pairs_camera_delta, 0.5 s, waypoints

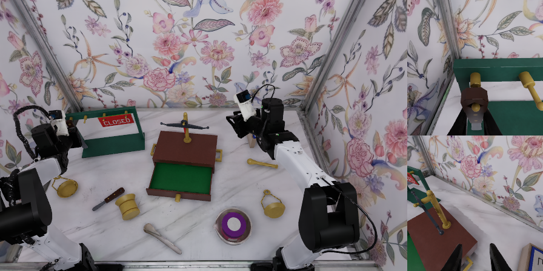R 103 -68 855, -58 -33 75, 79 -47 40, 32. L -508 -22 928, -15 -48 86, 99 -13 10, 20. Camera 865, 0 -64 -77

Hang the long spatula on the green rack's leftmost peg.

R: position x=+0 y=+0 z=+0 grip=+1 | L: position x=-1 y=-2 z=+6 rotation rx=+0.1 ry=-0.5 rz=+0.2 grip=-20
